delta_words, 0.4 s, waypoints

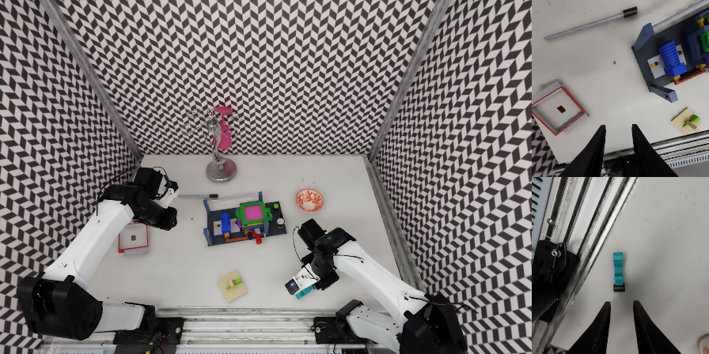R 145 801 235, -9 99 -7, -52 1 85, 31. L -325 712 392, 6 97 25, 97 0 -26, 34. Camera 880, -1 77 63, 100 1 0

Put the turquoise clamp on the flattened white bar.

R left 7 down 12 near 6 tipnear 1 ccw 1 tipleft 3 open 1 L right 0
